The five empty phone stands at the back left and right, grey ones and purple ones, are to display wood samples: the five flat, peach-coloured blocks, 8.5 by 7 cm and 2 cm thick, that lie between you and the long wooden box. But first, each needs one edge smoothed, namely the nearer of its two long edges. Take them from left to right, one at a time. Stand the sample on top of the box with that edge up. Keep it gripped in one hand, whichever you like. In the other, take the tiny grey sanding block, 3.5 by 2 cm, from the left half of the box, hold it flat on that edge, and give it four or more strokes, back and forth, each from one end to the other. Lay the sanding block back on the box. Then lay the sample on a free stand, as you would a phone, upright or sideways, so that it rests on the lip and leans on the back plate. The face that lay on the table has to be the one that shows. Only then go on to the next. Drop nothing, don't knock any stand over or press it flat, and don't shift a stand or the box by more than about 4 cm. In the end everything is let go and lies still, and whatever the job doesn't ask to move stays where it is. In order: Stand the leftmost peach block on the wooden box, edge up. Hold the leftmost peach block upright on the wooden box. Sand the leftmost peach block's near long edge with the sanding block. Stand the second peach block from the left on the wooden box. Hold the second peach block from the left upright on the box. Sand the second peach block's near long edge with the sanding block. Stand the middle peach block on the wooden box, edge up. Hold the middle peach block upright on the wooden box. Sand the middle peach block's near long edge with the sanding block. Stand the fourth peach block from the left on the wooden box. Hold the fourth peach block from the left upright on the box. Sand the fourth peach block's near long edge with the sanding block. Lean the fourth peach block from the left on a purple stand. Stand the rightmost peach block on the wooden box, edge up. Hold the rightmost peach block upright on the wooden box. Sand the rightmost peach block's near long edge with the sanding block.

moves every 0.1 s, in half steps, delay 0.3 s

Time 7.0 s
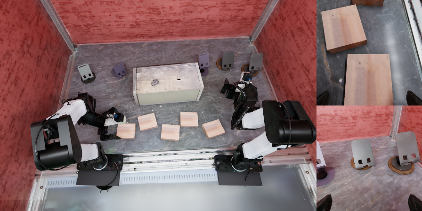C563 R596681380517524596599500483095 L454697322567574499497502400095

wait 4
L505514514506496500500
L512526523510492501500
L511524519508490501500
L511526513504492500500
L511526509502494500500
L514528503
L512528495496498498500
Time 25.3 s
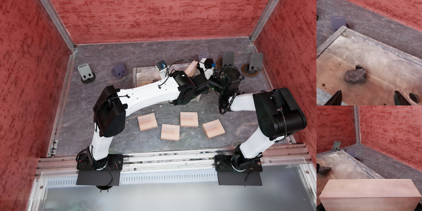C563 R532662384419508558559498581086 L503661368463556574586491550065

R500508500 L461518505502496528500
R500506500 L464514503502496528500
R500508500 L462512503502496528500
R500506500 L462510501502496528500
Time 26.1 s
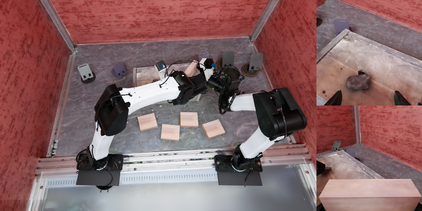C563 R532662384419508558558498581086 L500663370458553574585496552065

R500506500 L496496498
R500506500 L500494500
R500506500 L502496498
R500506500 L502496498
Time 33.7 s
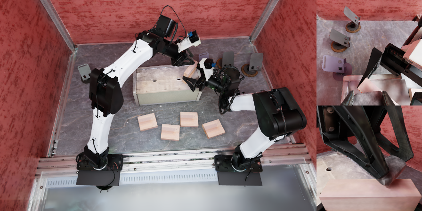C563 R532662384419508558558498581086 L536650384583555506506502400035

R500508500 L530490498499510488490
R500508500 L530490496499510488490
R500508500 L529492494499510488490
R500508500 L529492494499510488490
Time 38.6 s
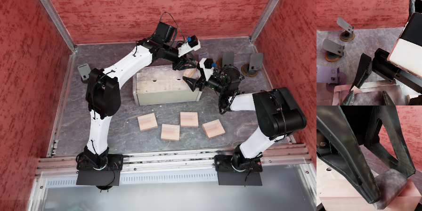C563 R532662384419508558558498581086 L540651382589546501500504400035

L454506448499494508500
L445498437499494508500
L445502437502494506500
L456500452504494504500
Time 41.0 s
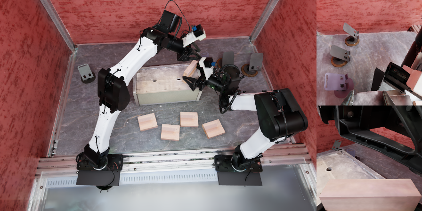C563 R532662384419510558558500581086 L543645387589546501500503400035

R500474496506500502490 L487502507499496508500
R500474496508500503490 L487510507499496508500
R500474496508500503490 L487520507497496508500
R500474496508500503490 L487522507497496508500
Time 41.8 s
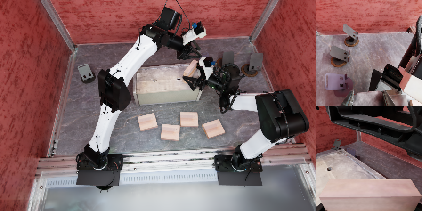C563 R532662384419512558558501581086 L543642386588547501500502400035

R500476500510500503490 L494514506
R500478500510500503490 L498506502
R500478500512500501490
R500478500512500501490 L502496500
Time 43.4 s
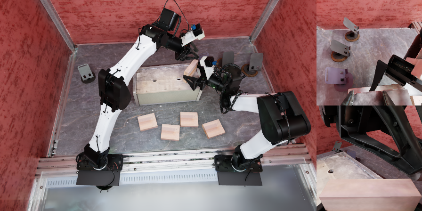C563 R532660383419510558558500581086 L541645387586550502501502400035

hold
hold
R500498502
hold
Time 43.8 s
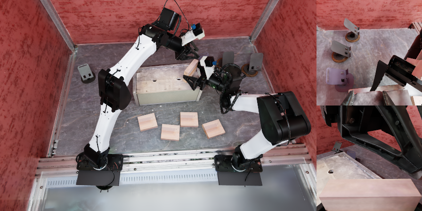C563 R532659383419509558558500581086 L541645388587550502501502400035

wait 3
L480502504496506498500
L459504509492514493500
L435516507491512493500
L420532500491510493500
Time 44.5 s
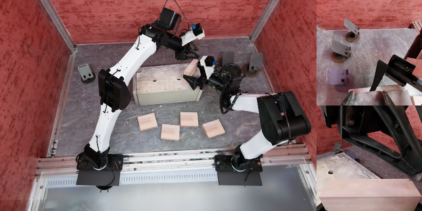C563 R532659383419509558558499581086 L541645388587550502501502400035

L429536484492508495500
L436510475503504492500
L440482471515502489500
L438476471519498489500
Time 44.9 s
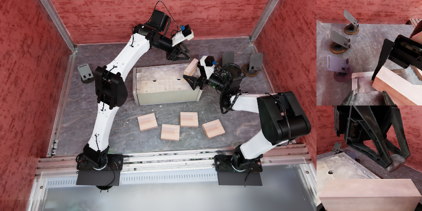C563 R532659383419509558558499581086 L530653391586551496499494400035

R500482502 L434484477521494490500
R500464502 L433500481519492491500
R500452500 L437510481516492495500
R523462510490510495490 L449520486518492497500
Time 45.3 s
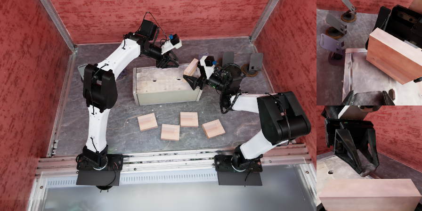C563 R532659383419509558558499581086 L519660387586551497502492400035

R544482524479522488490 L457528487518494497500
R565518537469532484490 L473528490516496497500
R575544544463536481490 L484522499514498497500
R560558533465528485490 L494506502514498499500
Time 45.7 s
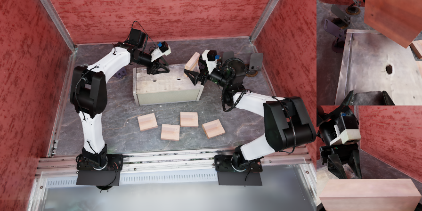C563 R533649385420506560560497580086 L509666384586551503507495400035

R562564531465528485490 L494512500508498501500
R566558533465530485490 L492520497506496502500
R556546529471526488490 L492520495
R562548533469528486490 L491520493500496504500
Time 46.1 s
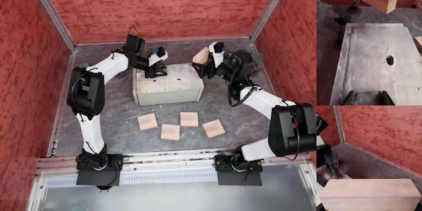C563 R544650391432518571572500570086 L508670384587549506507500400035

R566558533465532485490 L491520493498496506500
R554556526469526488490 L491520493497496508500
R558560527467528487490 L491520493497496508527
R560564525465530487490 L491518493497496508527
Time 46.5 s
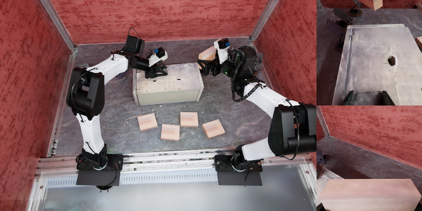C563 R553652396443528577581502559086 L508670384588547507506503400035

R556570530465530487490 L492514493498496506517
R548578530467528489490 L494504494
R528582522473520492490 L494482494
R515580517478512496490 L496458494
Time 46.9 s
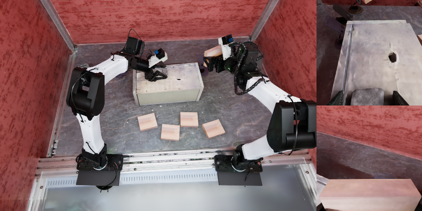C563 R561655401455538580588502548086 L507672384587549508507502400061

R505566510486506499490 L492432495
R497552510490504501490 L494414500
R495538510 L494402502504502496500
R493532508 L494408502506502494500
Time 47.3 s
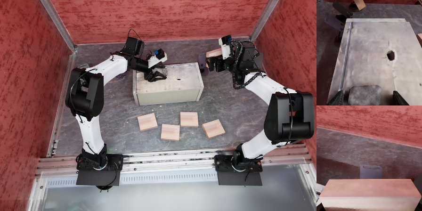C563 R567665406466550580592502538086 L506671383586551508509501400061

R494528504 L490424499506502494500
R494524502 L488436497504502494500
R494522500 L488440497505502492500
R494524498 L490438499507504492500
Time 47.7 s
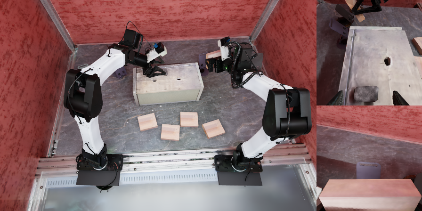C563 R567668407468551580593502537086 L505663384585553508509500400061

R494524498 L492436499509504491500
R494524498494500502490 L494434500511504491500
R496524496 L496436498509504491500
R496518496 L496436498509506489500
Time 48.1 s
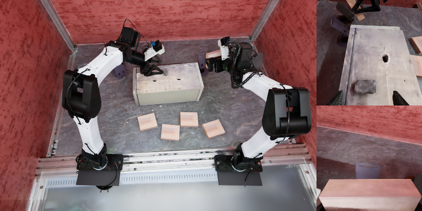C563 R567668408468550580593502536086 L502661383584554507510498401061

R496512496 L500440500511506489500
R496510496 L502446498509506489500
R498508496 L506448496509506489500
R498506496 L508448499509506489500
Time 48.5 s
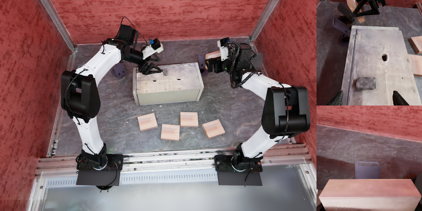C563 R567670408468551580593503536086 L500659383583554508511498401061

L510446499511506487500
L510446501511506487500
L508454499509504489500
L506466498507504491500
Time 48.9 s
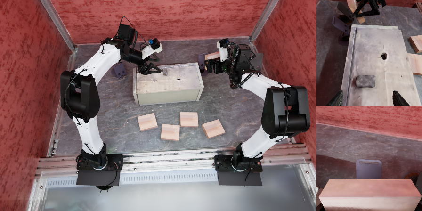C563 R567671407467552579593503536086 L500658383583555508510498401061

L504484498502502494500
L502496502
L502502504
L500504504
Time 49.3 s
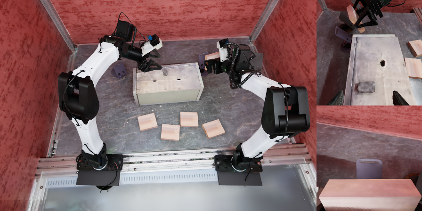C563 R567671407467552579593503536086 L501653383586551508509502400061

L500504504
L500506502
L500506502
L500506502
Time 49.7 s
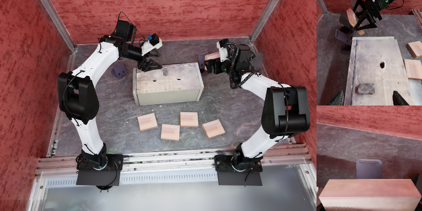C563 R567671407468552579593503536086 L501651383587549508508502400061

L500506502
L500506500
L500506502
R497504512498500500490 L492510479498498498534
R494512524496500500490 L482514454498496494534
R489518537492500497490 L472520428497494490519
R486516551490500497490 L470510417501494486500
R486510551490500497490 L476498426505494486500
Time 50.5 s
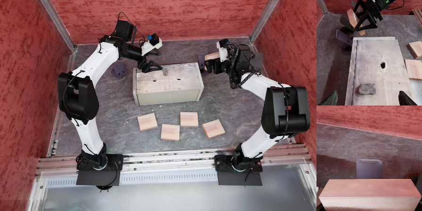C563 R567672407468553579593504536086 L501652382587549508508502400085

R489512543488500497490 L480506428505492490500
R491522535486500497490 L480516428504492496500
R491530531484500497490 L480528424500490502500
R494528522484502497490 L480534426501486508500
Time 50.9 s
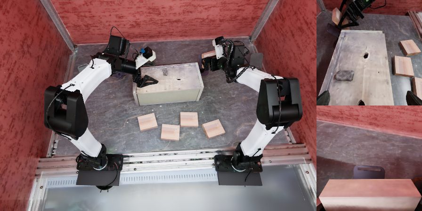C563 R564675414468556576593504537086 L496655369588546511512501401095

R497524514486502497490 L480542426501484514500
R499518508486502497490 L480550428500482520500
R499512508490502497490 L477558434498480524500
R500510506490500497490 L475568438498480528500
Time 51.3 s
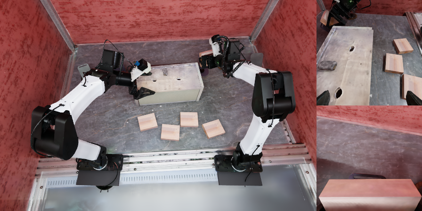C563 R563680419469561573593504536086 L492657356588545515516502401095

R500510504492500497490 L471576439496480530500
R500510504492500497490 L468590447491482531500
R502510502492500497490 L463600455489484533500
R500508502492500497490 L463606461487486535500
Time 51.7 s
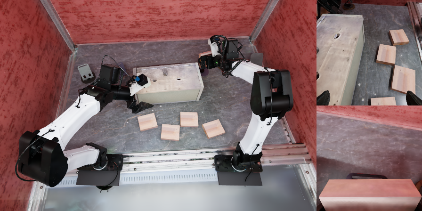C563 R563682419470564571593505536086 L490662345584550520521504402095

R500508502492500497490 L462612469485490535500
R500506502494500498490 L466606477488494531500
R500506502494500498490 L467598485490496527500
R500506502494500498490 L473588488492500525500
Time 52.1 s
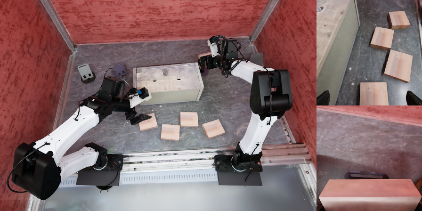C563 R563684419470566569593505535086 L486673336576562522525504403095

R500504502494500498490 L481564492496500520500
R500504502494500498490 L486554497501500514500
R500504504 L488550497503500512500
R500504504 L486554495501500510500
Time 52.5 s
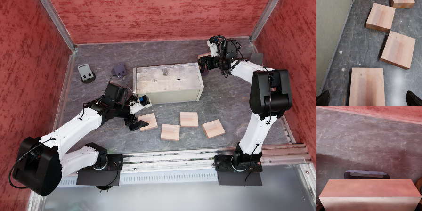C563 R563684418471567568594505535086 L483685333569570518525499403095

R500504502 L488550497501500510500
R500506500 L488546497501500510500
R500504500494498498490 L490542497503502510500
R500506500 L490542495503502510500
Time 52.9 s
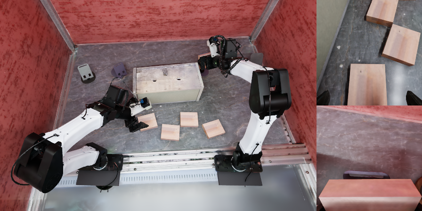C563 R563685419472568568594505535086 L483689333568572518526500403095

R500506500 L488544495501500510500
R500506498 L488538495501500510500
R500504498 L488532495501500510500
R500504498 L490528495501500508500
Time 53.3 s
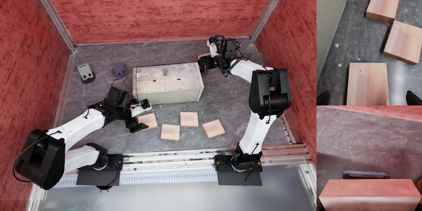C563 R563685419472568567594505534086 L483692333567572517525500403095

R500504498 L489528493501500510500
R500504498 L489528491499500510500
L489528491499500510500
R500504498 L489524493499500508500
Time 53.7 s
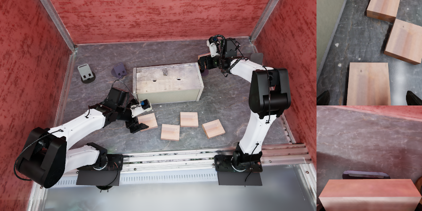C563 R563685419472569567594505535086 L483693334567572518525501403095

R500504498 L492514495
R500504498 L496506500
hold
hold
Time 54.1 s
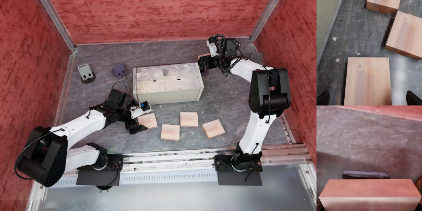C563 R563685419472569566594504535086 L481696333565574518526501403095

hold
hold
R500504498498500500514 L511506511504498496500
R500504498498500500510 L522512524511498493500
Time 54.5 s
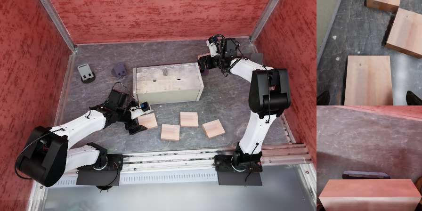C563 R563685419472569566593504535086 L481696333564574518525502403095

R500504498498500500509 L524526522508498495500
L523532518504498496500
R502488494504500502500 L519526514
R505478484508500503500 L513520509500496498500
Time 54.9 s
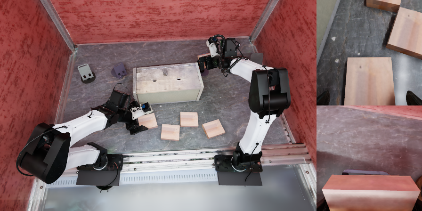C563 R563686418472570566593504535094 L482699333565574519524503403095

R510466471512500505500 L510514505
R511456461515500507500 L508514503496496498500
R509438467521498508500 L504514498494496500500
R507436485521500508500 L504508500
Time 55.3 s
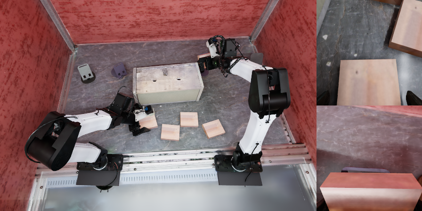C563 R563687417472571565593505535094 L484705334565574518523504403095

R509444491521500508500
R509456487519500508500
R512462481517500507500
R511458483517500507500
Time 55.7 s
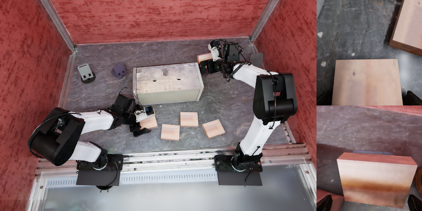C563 R563684412470568567593505536094 L485707333564575517523503403095

R511452489520500506500
R511452489520500506500
R511456487518500505500
R509462491516500505500
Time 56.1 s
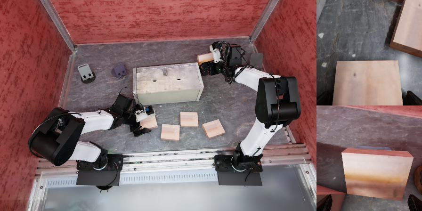C563 R564683409469565569593505537094 L485707334564574518524502403095

R508466495514500505500
R506468498512500505500
R506470496512500503500
R506472496512500503500
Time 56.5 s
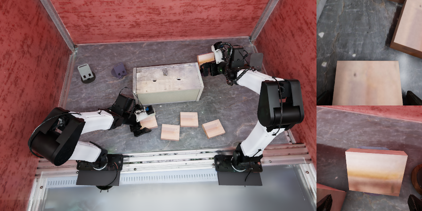C563 R565681408468563571593505537094 L485707334564574517525501403095

R506472496512500503500
R506474498510502503500
R504480502506500502500
R500492500
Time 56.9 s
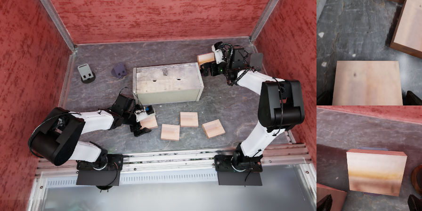C563 R565680407467561572593505537094 L485707334564574517525501403095

hold
R500504500
hold
R500504500
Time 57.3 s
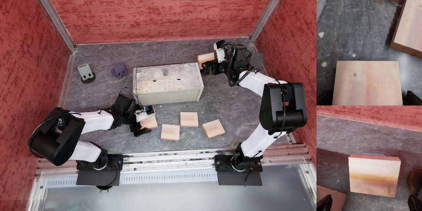C563 R565676407467558574593505538094 L485707334564574517525501403095

hold
R500504500
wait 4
L500500500500500500460
L500500500500500500460
L500500500502500500460
L500500498500502500460
L500500500500500500460
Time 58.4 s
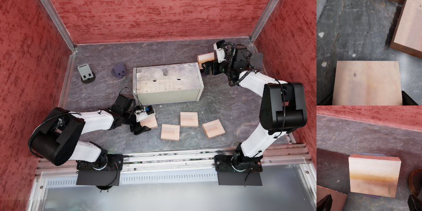C563 R565676407467558574592505538094 L485707334564575518525501403075

L500500498500500500460
hold
hold
L490476497
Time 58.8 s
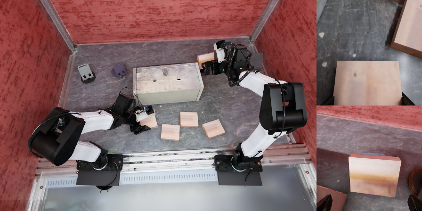C563 R565676407467558574592505538094 L485707334564575518525501403072

L480452496
L481422492496496494490
L488404495493492487490
L497420490489492487490
R499488486500494500500 L514436479477486480490
R500476470500488500500 L528448472468480473490
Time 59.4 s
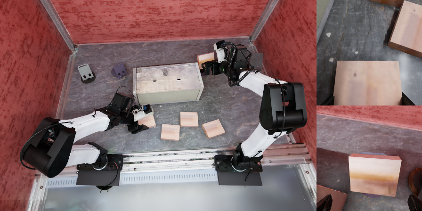C563 R565676407467558574592505538094 L483700333564574520527503404072

R498458448500478502500 L540446477462476467490
R496436429502472502500 L547440484463476461490
R491446439502474500500 L537450493470480468490
R478460428502474502500 L534448501472484468490
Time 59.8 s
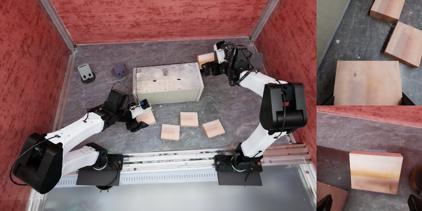C563 R565677406466560573592506538094 L483692332566572521533497406072

R468476419502472504500 L536444505472486468490
R470482421502474504500 L534444507476490468490
R462474419506474504500 L535438509475490466490
R456474418509474507500 L537434513473490466490
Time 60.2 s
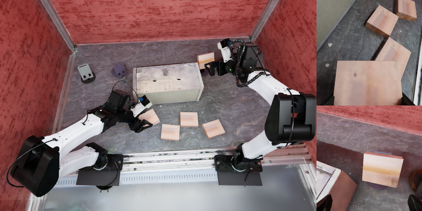C563 R565667399457557570587507548094 L488688330573566517543476413072

R456484424508478507500 L535436513476492468490
R450484422511478509500 L535434517477492466490
R440484423513478509500 L533434517475492466490
R445486431513480509500 L529436516476494468490
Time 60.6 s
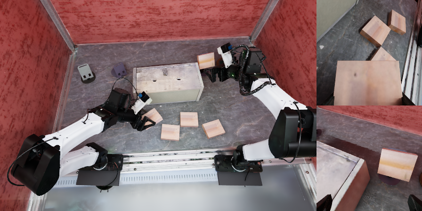C563 R561663388449553567582508556094 L491684330578560513545459421072

R443476435517482511500 L529432516475494466490
R443472435521484512500 L531428516475494464490
R447478440519486512500 L527434516476496468490
R447476438521486514500 L529432518477496466490
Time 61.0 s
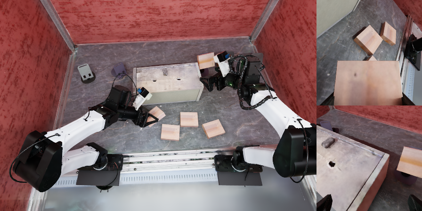C563 R553661377441549564576509564094 L494679331584554510545444430072

R448476442521488514500 L529428518475496466490
R454480446517490511500 L525432516478496468490
R454476446519492512500 L525430518477496466490
R454476444521494514500 L524426520475494466490
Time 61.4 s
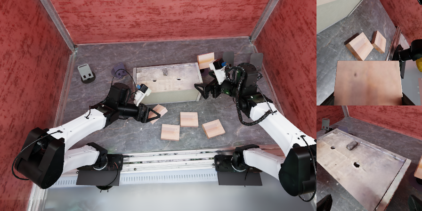C563 R545658368433540562570508571094 L497675333589546508541430442072

R460484449519496512500 L523434518478496468490
R460480449519498514500 L523434516476496468490
R460476449521500514500 L521434516474496468490
R464480453519500514500 L519442512476498470490
